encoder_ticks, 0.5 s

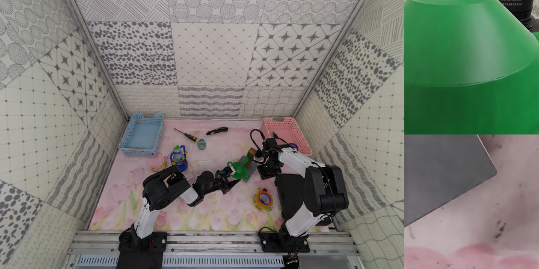R joints 6 98 63 -54 1 -12, 290 -275 44, -1 -1 -100, 30 -95 0, 22. L joints -54 118 41 69 13 3, 262 -112 98, 39 -91 -13, -92 -39 0, 39. Camera -112 59 886, 63 0 -77, 1 -100 1
2119,3165,2763,1430,2054,1912,22,1435,3390,2513,2837,2199,2082,39

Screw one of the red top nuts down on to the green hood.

2119,3165,2763,1432,2054,1912,17,1446,3355,2478,2871,2199,2080,40
